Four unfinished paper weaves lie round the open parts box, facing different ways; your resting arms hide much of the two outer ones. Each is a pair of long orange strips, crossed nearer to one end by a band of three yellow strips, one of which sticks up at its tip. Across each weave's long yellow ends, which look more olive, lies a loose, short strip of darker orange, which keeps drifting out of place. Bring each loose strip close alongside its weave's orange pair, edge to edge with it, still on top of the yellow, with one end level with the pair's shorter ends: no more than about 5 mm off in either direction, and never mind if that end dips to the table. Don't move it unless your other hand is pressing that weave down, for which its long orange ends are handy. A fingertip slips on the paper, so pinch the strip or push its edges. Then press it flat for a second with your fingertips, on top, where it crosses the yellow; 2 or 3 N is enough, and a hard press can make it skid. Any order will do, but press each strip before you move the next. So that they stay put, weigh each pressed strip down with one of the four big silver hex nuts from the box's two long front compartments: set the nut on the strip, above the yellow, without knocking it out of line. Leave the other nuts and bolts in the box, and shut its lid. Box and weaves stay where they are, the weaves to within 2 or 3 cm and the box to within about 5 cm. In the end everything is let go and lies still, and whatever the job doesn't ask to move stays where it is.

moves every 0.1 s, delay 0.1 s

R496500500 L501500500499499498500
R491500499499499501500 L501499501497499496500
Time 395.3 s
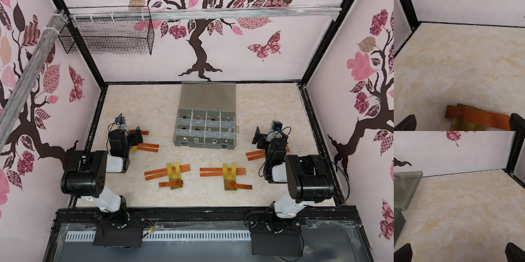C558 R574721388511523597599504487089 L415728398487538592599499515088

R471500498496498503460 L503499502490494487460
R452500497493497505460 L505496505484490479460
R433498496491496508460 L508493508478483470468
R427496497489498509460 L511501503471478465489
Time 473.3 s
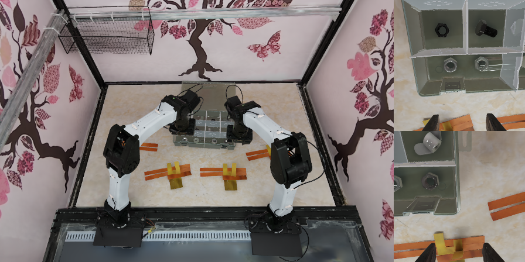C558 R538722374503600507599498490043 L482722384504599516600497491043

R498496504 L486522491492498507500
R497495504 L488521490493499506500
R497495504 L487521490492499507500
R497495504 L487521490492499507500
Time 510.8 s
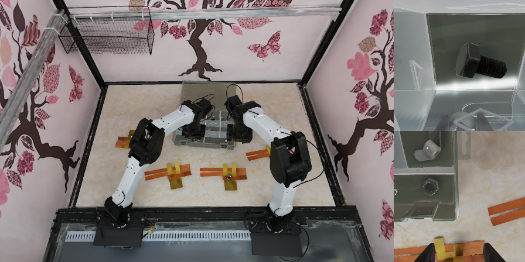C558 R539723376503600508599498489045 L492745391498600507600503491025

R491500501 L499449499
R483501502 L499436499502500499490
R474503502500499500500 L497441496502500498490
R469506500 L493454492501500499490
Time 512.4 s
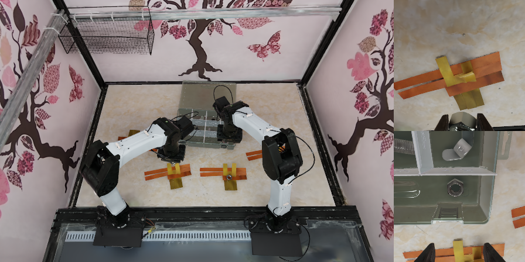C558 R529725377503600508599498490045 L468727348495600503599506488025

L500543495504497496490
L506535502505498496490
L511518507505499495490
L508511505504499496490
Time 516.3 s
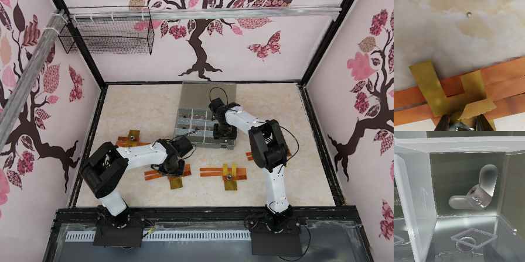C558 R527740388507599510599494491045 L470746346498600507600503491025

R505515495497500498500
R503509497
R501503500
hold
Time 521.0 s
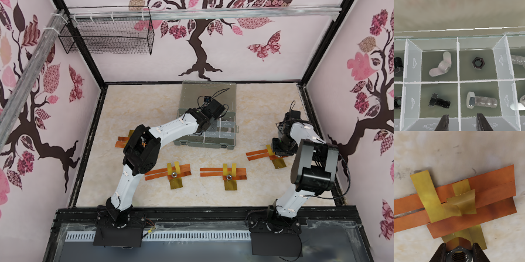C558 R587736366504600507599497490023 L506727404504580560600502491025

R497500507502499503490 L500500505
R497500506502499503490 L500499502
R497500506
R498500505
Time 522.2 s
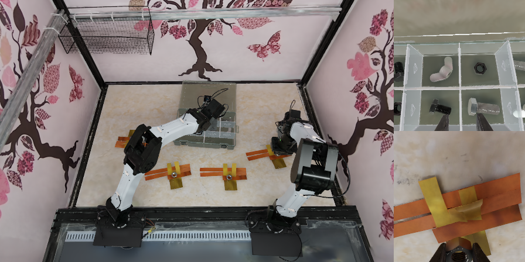C558 R586737368501600509600500491023 L506727406503579561600503492025

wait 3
R500503500 L500502502
R500505500 L500504505
R500512500 L499514508
R500517500 L498524510
R500518498 L498528509
R499517495 L499528505
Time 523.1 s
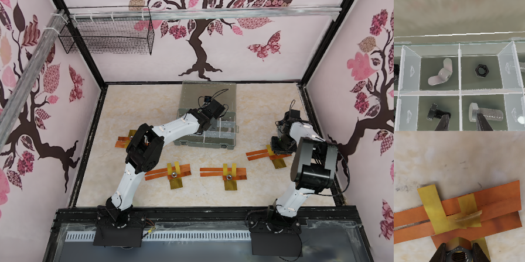C558 R587739370501600510600500491023 L506732408502579561600504492025

R499513494 L499520501
R499512495 L500512500
R499510494 L501505500
R499509493 L500503500
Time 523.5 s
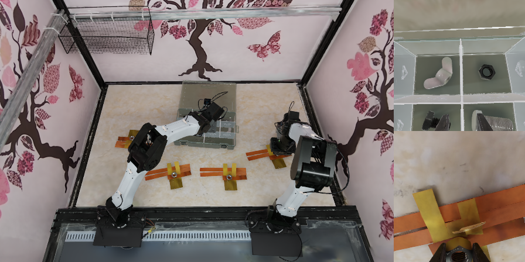C558 R587741370501599511600500491023 L506736409502579561600504492025

R499508493 L499504499
R499507493 L499504499
R498507492 L499504499
R499506493 L499504499
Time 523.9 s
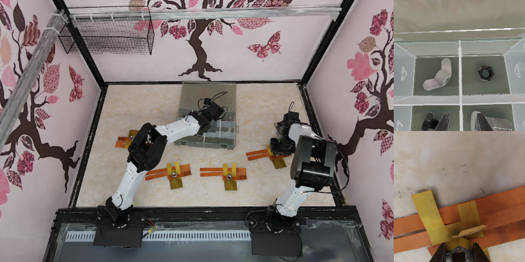C558 R587742370501599510600500491023 L506736409503579561600503492025

R499504496 L498504499
L498503499
hold
hold
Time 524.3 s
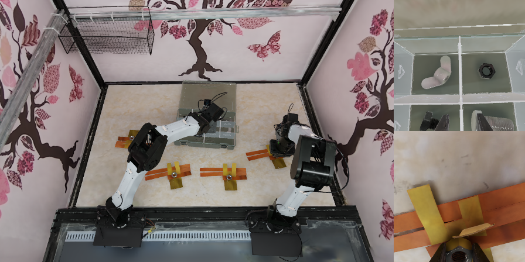C558 R586743368501600509600500491023 L506737408503579561600503491025

hold
hold
hold
R500500499500500500517
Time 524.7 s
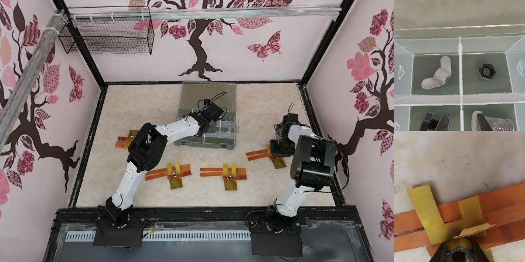C558 R586743368501600509600500491023 L506737408503579561600503491025

R500500500500500500517
R500499500500500499514
hold
hold
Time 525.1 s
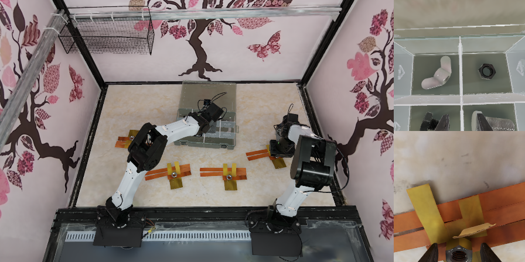C558 R586743368501600509600500491039 L506737408503579561600503491025

hold
R501495501
R501492502
R501481503501500500500 L500499500500500500476
R501471505502500500500 L500499500500500500476
R502452506503500500500 L500499500500500500491
R501438506504500499500
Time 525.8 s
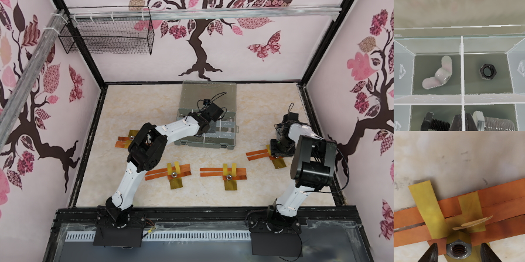C558 R587740368501600507600500491039 L506737408503579561600502492002

R499437506504501500500
R496445504502501502500
R487466517504503510540
R479482533507504516540
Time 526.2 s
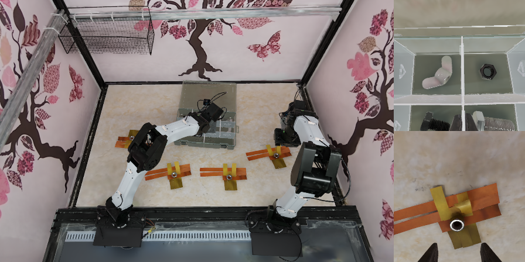C558 R587724373502599514600500490048 L506737408503579561600502492002

R468491556513506525528
R460497574517507531508
R455495586521507535500
R453489594524508537500
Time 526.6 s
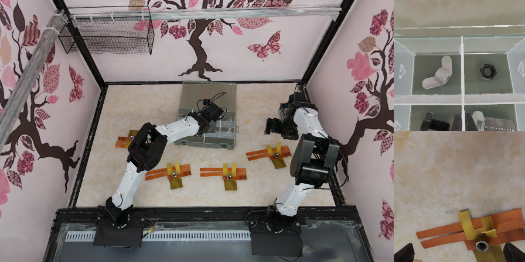C558 R579724389479595524595525483085 L506737408503579561600502492002

R453484598525508538500
R452482599525507539500
R452480599524506540500
R453478598524505541500
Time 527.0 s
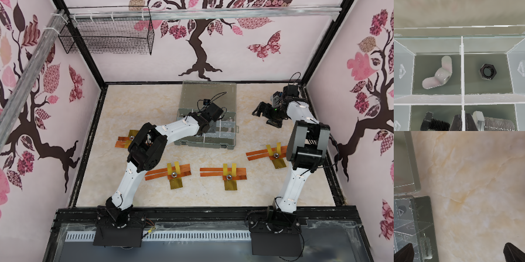C558 R569726413456580541582554481085 L506737408503579561600502492002

R455475596524504541500
R456473594524503541500
R463479578521501535500
R469486563519500529500
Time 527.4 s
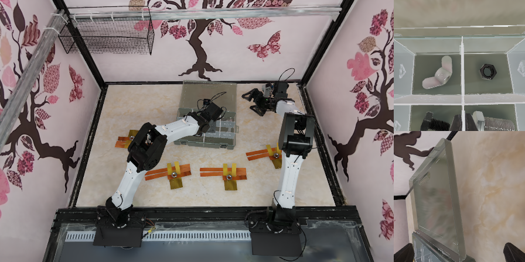C558 R557729440436552557555583486085 L506737409503579561600502492002

R480495538515499519500 L498499500
R489500523513498512500 L498499500
R494494513511498506500
R495488510510497503500
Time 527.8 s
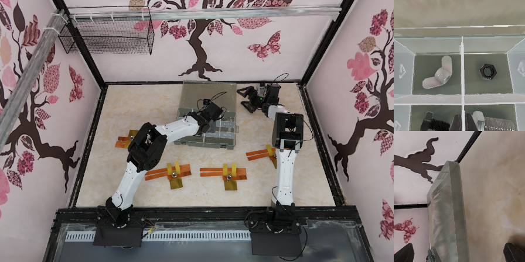C558 R552735450430536562538592490085 L506737409503579561600502492002

R496484508509497502500
R496485507508497501500
R496488506507498501500
R496489505507498500500
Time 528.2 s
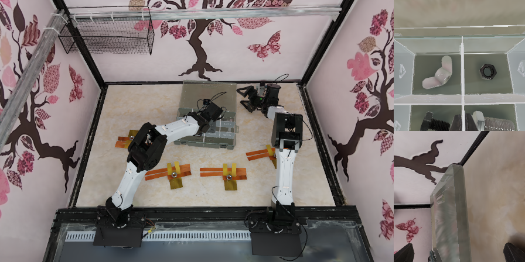C558 R552734451429533562536593492085 L506737409503579561600502492002

R497490505507498500500
R497492504506498500500
R497494503504498500500
R497498501
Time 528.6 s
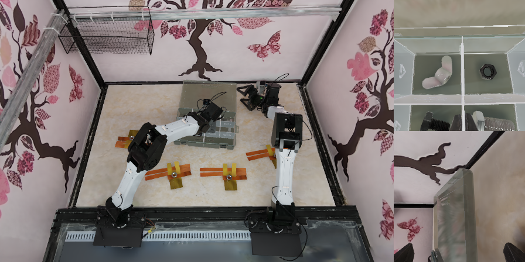C558 R552732452428529563536593498085 L506737409503579561600502492002

R498500500
hold
hold
hold
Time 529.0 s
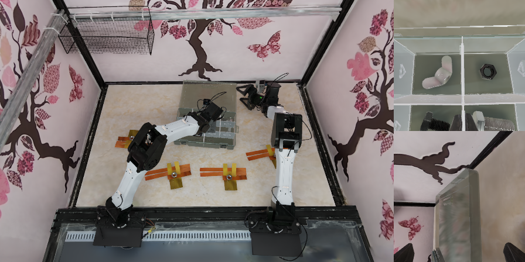C558 R551732452428528563536593499085 L506737409503579561600502492002

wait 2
R498501502
R496501504
R485502513
R476503520
R470505526
R468507526495502501500
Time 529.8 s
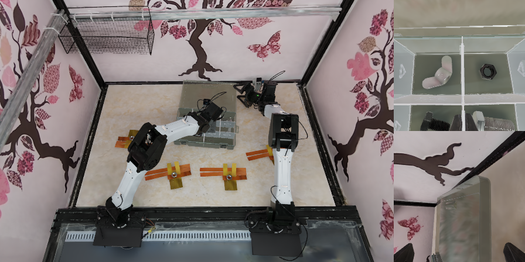C558 R546731457426526562536593503085 L506737409503579561600502492002

R479508519493503501500
R491508512493504501500
R500498505497504499500
R504489502501503496500
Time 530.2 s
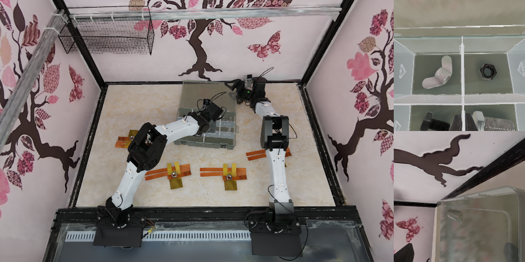C558 R537732463425527561536593503085 L506737409503579561600502492002

R503476496511498490500
R500463490520494485500
R499449481528489484500
R498434476534485485500
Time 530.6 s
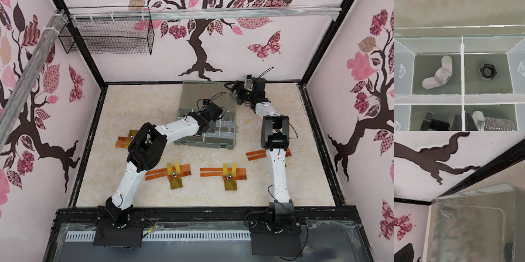C558 R537734461426529560543590510085 L506737409503579561600502492002

R498426472539482487500
R497420468542479489500
R496420462543477487500
R494421458543476485500
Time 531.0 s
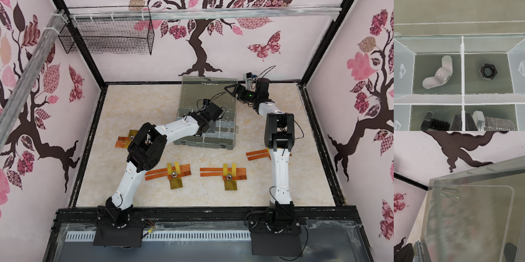C558 R538727453421525556550578537086 L505737408503580560600503492002

R492428453543476483500
R491437449542475482500
R491448444543477481500
R490457440543479480500
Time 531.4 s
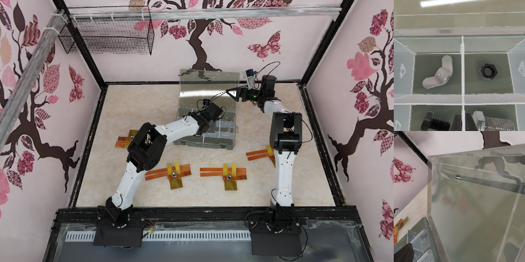C558 R538715442415521547551551569086 L505737408503580560600503492002

R490466438544481480500
R490475438543482480500
R490482448537485484500
R491486457530487487500
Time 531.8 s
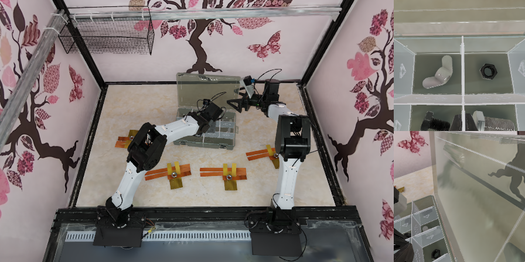C558 R538711427413523543546511588086 L505737408503580560600503492002

R492487471521490493500
R492486480513492496500
R493484485508493499500
R493484486505494500500
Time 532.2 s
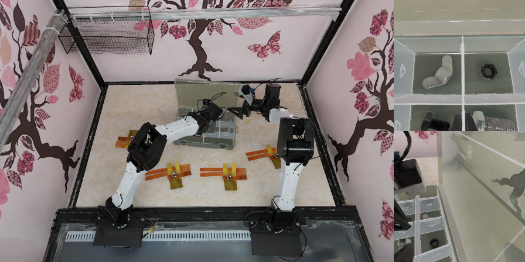C558 R538711422412524542541489591086 L505737408503580560600503492002

R493484486503495501500
R493484486501495502500
R493485487500496502500
R495489491500497502500
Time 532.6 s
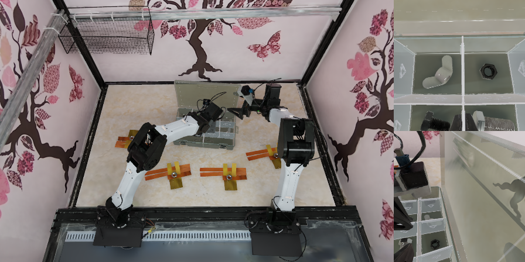C558 R537709420411522540538486592086 L505737408503580560600503492002

R498497495
R501504499
R502506501
R502506502498502499500
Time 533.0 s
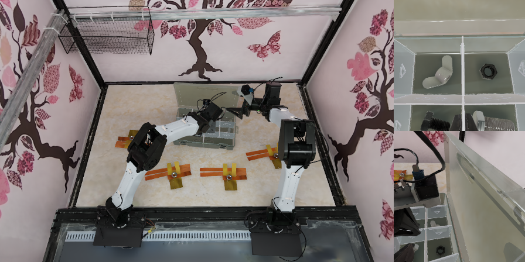C558 R535706418409520537535485593086 L505737408503580560600503492002

R502506502
R503506502
R502505502
R502504502
R502504502
R502504502
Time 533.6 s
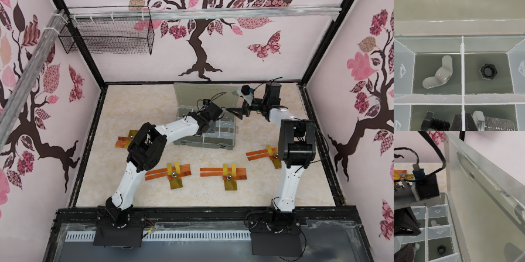C558 R535706417410521537535486593086 L505737408503580560600503492002

R502503503
R502502503
R501501502
R501500502
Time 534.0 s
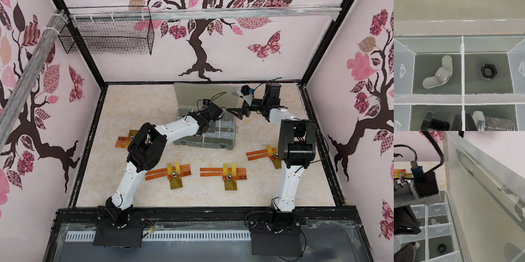C558 R535707418410522538536487592086 L505737408503580560600503492002

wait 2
R501499505
R501498509
R502483514
R502469519
